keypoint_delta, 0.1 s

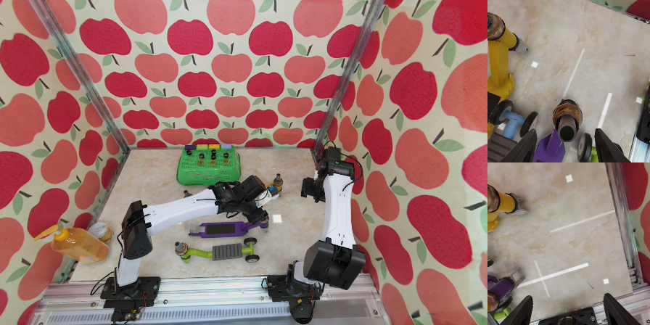R 282 657 404, 6 97 23, 96 0 -27, 65. L 86 706 366, 55 81 21, 42 -5 -90, 56. Camera 879, 2 75 66, 100 -2 0

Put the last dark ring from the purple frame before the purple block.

R500500500495500501504500499 L503520499503500496500500505
